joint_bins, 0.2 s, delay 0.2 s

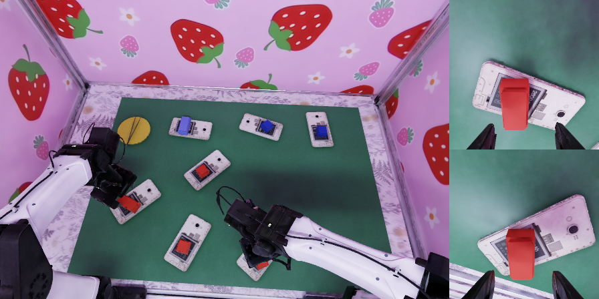R joints 58 88 58 -60 0 34, 134 -90 71, 0 1 -100, 40 -92 -1, 56. L joints 1 91 60 -58 1 -65, 271 302 70, 2 -1 -100, 91 -42 2, 57. Camera 26 -3 805, 48 2 -88, 4 -100 0

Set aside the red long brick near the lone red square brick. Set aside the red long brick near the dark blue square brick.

128 128 128 128 128 127 153 128 128 128 128 128 128 155
